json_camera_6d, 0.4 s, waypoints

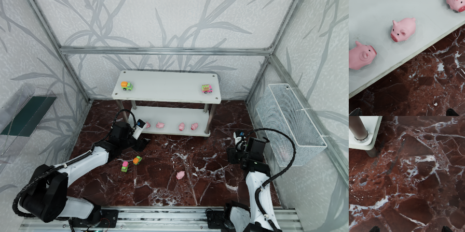R 293 171 832, -6 -9 99, 100 -5 5, 53. L -165 113 893, 46 -9 88, 79 50 -36, 74. Camera 894, 0 -62 -78
{"right": {"position": [0.293, 0.171, 0.832], "rotation": [-0.046, -0.995, -0.090, 0.997, -0.051, 0.051], "gripper": 0.053}, "left": {"position": [-0.165, 0.113, 0.893], "rotation": [0.409, -0.862, -0.300, 0.785, 0.500, -0.365], "gripper": 0.074}}

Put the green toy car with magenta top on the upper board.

{"right": {"position": [0.293, 0.171, 0.832], "rotation": [-0.047, -0.995, -0.091, 0.997, -0.052, 0.052], "gripper": 0.053}, "left": {"position": [-0.252, 0.208, 0.849], "rotation": [0.613, -0.598, -0.516, 0.239, 0.763, -0.600], "gripper": 0.075}}
